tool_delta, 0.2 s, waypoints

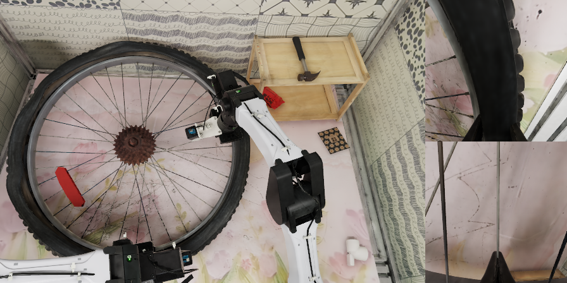R 52 793 457, -16 97 19, -31 -23 92, 3. L -133 819 96, -1 97 24, 17 24 -96, 29. Camera 881, 3 88 47, 100 -4 0

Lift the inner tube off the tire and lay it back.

R500500500500500500497 L492498469499497500494
